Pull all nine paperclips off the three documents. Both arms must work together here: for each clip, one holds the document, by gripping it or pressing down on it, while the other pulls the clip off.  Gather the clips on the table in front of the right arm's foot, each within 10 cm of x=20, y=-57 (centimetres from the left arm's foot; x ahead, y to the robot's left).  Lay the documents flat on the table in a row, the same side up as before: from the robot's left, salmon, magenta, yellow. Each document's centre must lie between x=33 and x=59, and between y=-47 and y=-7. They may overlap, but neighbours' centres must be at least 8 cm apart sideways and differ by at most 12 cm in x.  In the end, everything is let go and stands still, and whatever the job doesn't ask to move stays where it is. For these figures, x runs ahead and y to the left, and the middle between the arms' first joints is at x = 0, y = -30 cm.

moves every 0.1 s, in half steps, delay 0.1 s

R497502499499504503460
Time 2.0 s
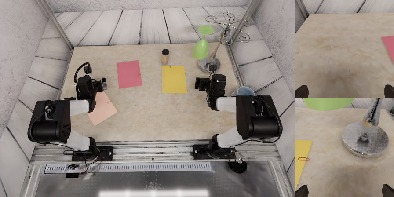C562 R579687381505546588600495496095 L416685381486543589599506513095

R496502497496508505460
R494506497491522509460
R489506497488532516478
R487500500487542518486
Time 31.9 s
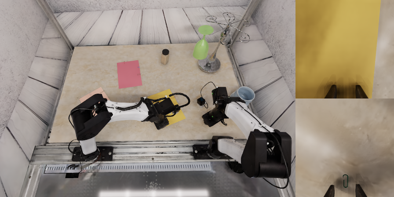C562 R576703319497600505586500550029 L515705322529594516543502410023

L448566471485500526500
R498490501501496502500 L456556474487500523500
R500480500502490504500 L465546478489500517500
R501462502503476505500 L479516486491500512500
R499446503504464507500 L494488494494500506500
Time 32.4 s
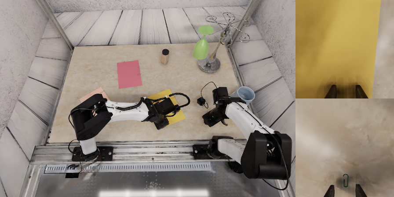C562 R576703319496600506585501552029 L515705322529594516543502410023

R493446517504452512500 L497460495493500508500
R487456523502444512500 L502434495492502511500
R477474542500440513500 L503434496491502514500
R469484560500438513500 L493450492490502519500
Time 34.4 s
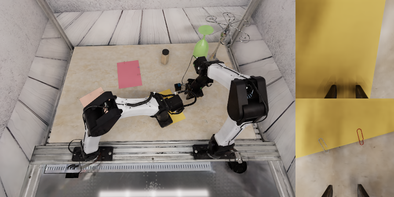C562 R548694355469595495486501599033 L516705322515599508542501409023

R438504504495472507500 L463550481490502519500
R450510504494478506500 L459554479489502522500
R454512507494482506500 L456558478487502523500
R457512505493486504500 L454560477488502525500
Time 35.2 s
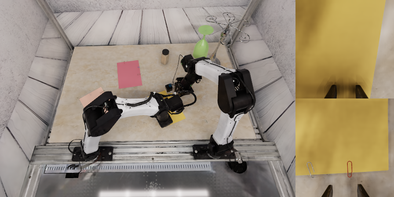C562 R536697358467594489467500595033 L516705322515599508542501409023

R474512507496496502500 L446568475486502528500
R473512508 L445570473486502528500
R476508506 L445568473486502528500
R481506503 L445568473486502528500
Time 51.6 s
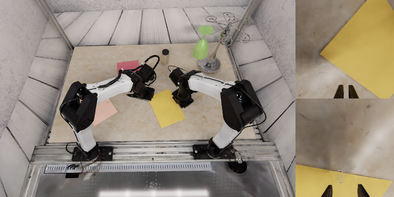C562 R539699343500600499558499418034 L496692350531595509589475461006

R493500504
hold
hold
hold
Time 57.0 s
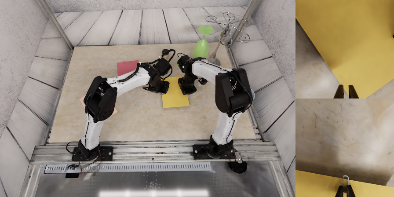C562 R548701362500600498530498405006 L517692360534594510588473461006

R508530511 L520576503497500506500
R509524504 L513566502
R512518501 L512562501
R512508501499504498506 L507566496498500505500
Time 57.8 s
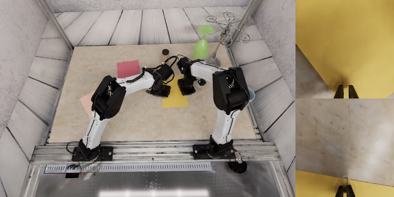C562 R548705364500600499529499404006 L519704360531595507589474463006

R511504499 L492564481491502514500
R511504499 L490568481491502516500
R511504499 L486574478489502517500
R511504499 L484578475490502519500
R511504499 L481580474488502520500
R509504500 L479586470486502521500
R509504500 L477590469486502524500
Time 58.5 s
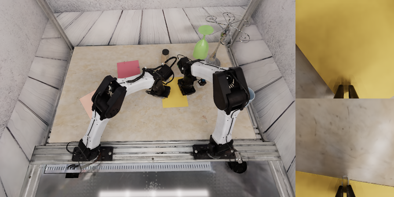C562 R548705364500600498529499404006 L519704359531595507589474463006

R509504500 L477590469486502524500
R509504500 L477590469486502524500
R509504500 L477590469485502522500
R509504500 L477590469486502521500
R509504500 L477590469486502521500
R509504500 L477590469487502523500
R509504500 L477590469486502521500
R509504500 L477590469486502521500
R509504500 L477590469486502524500
R509500500 L477590469486502521500
R507496501 L477590469486502521500
R512490501 L477590469486502521500
R517484502500502496500 L477590469487502523500
R526484506502504495500 L477590469487502523500
R534482509502504492500 L477590469486502521500
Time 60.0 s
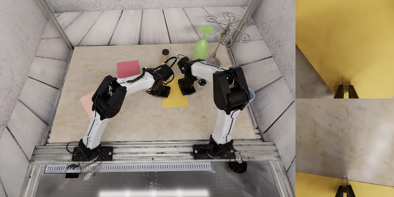C562 R549705364499600498528499404006 L519705359530595507589474463006

R541480509501504490500 L477590469486502521500
R541480508501502490500 L477590469486502521500
R532478508501498493500 L477590469486502521500
R527476508502496495500 L477590469486502521500
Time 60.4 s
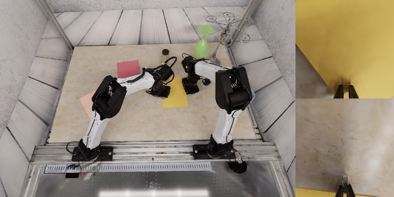C562 R555705365503600499523498403006 L519705359530595507589474463006

R524472510503494496500 L477590469487502523500
R522468511502494499500 L477590469487502523500
R515456510501492502500 L477590469486502521500
R509446509500490504500 L477590469486502521500
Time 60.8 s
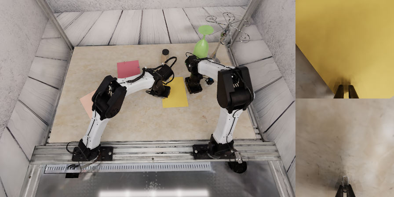C562 R560704366505600499522498402006 L519705359530595507589474463006

R506442494499484507500 L477590469486502521500
R504438478499476510500 L477590469487502523500
R510444451499464510500 L477590469486502521500
R515448431500454509500 L477590469486502521500
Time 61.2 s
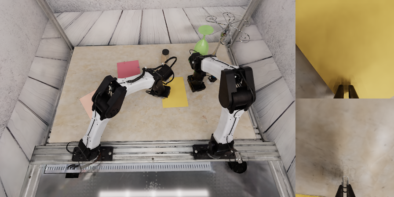C562 R563701366504600498527497404006 L519705359530595507589474463006

R522462411499446507500 L477590469487502523500
R524472410499442507500 L477590469486502521500
R512478439502452508500 L477590469486502521500
R512480446504450507500 L477590469486502521500
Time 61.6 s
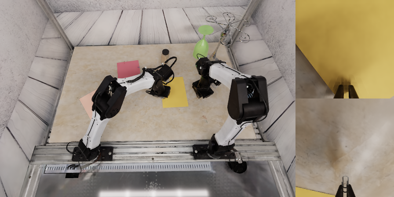C562 R569697353504600496546495411006 L519705359530595507589474463006

R513482448507450508500 L477590469486502521500
R509484454505458509500 L477590469487502523500
R510490463507464508500 L477590469487502523500
R504500473507470508500 L477590469486502521500
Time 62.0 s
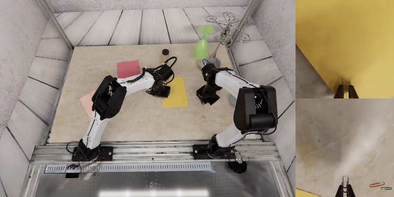C562 R573697344503600496561495421007 L519705359530595507589474463006

R502508470506472506500 L477590469486502521500
R498500483506480506500 L477590469486502521500
R494496497508484507500 L477590469487502523500
R494498501510488506500 L477590469487502523500
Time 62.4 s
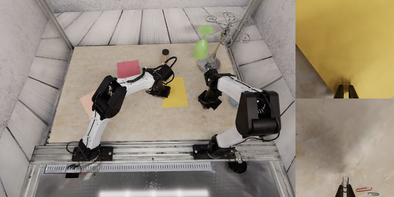C562 R575700338503600494568494427007 L519705359530595507589474463006

R494502497510492506500 L477590469486502521500
R494500497508492507500 L477590469486502521500
R492498502510494506500 L477590469487502523500
R492496507510494506500 L477590469487502523500
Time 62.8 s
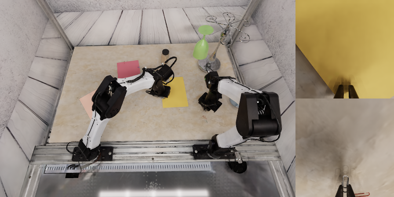C562 R576703336503600494570494429007 L519705359530595507589474463006

R491496505508494507500 L477590469486502521500
R491494505508494507500 L477590469486502521500
R491492505508494507523 L477590469486502521500
R488490504507494505523 L477590469487502523500
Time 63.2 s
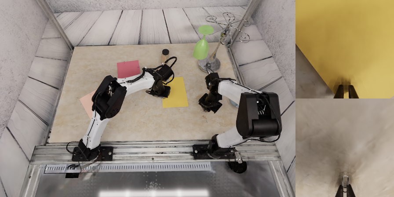C562 R576704336503600495570494429010 L519705359530595507589474463006

R488486507507494505515 L477590469486502524500
R489486508508494507500 L477590469486502521500
R488486507507494505500 L477590469486502521500
R488484507507494505500 L477590469486502521500
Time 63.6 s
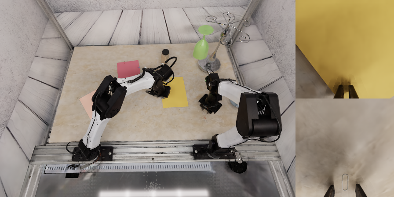C562 R576705336503600495570495429029 L519705359530595507589474463006

R487484505506496506500 L477590469486502524500
R487484505506496506500 L477590469487502523500
R487484505506496506500 L477590469486502521500
R488484507507496505500 L477590469486502521500
R487484505507496505500 L477590469486502521500
R488486504506496506500 L477590469487502523500
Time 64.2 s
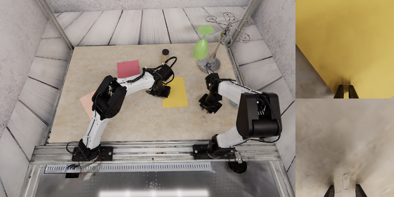C562 R576704336503600496570496429029 L519705359530595507589474463006

R490490503503496505500 L477590469487502523500
R490492503503496505500 L477590469486502521500
R490492503503496505500 L477590469486502521500
R490492503503496505500 L477590469486502521500
R490492503503496505500 L477590469486502521500
R490492503502496504500 L477590469486502521500
R492492502502496504500 L477590469486502521500
R492492502502496504500 L477590469486502521500
R492492502502496504500 L477590469486502521500
R492492502502496504500 L477590469487502523500
R492492502502496504500 L477590469486502521500
R492492502502496504500 L477590469486502521500
R492492502 L477590469486502521500
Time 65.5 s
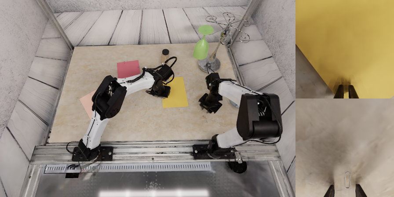C562 R576704336502600497570497429029 L519705359530595507589474463006

R492492502 L477590469486502521500
R494492501 L477590469486502521500
R494492501 L477590469486502521500
R495492503 L477590469486502521500
R494492501 L477590469486502521500
R494492501 L477590469486502521500
R494492501 L477590469486502521500
R494492501 L477590469487502523500
R494480501 L481580474488502520500
R495468503 L486568478491502516500
R496450502 L498538488497500511500
R498438505 L509508500503500505500
R499448503 L513480502509496504529
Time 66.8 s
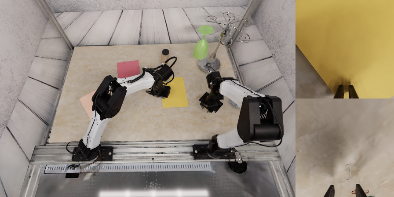C562 R575700336501600498571498429029 L519704359530595507589474463006

R498462496 L516452505514490504529
R498480492 L511450508514490504517
R497488495 L492444523516484505500
R498488501 L481440535521480505500
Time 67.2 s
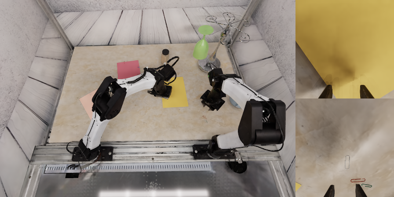C562 R575695336501600498571498430029 L520701359528595511591477465034

R498490505 L464452551522478506500
R498490508 L448468564523478508500
R499490510 L440484571520480507500
R499490510 L431494574518480508500
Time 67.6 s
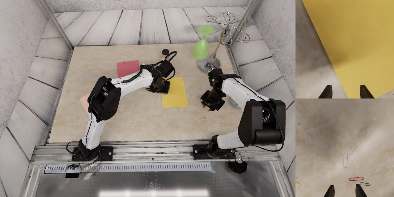C562 R575695335501600497571497430029 L515695365525595521594481471034

R499490510 L433496575518482508500
R499490510 L438492574520484507500
R499490510 L439488576522486506500
R498490508 L437488577522488506500
